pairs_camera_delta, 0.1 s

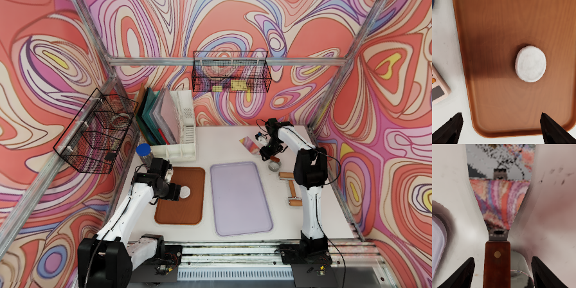R 292 69 1011, 0 58 82, 82 -46 33, 64. L -215 224 816, 4 41 91, 99 8 -8, 84. Camera 870, -1 -64 -77

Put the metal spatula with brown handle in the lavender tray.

R: position x=-4 y=+3 z=+0 rotation rx=-0.2 ry=-0.2 rz=+0.0 grip=+1 | L: position x=-1 y=-9 z=-5 rotation rx=+1.2 ry=+0.0 rz=+0.2 grip=+1
